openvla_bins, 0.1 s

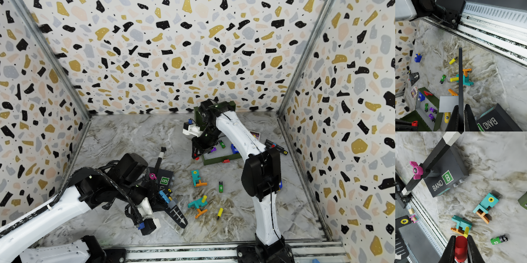R -8 97 821, -46 71 54, 61 -19 77, 14. L -112 243 652, 66 53 54, -70 69 18, 5. Camera 884, 0 -64 -77

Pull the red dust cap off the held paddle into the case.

133 127 134 129 134 126 0 128 128 128 128 128 128 0
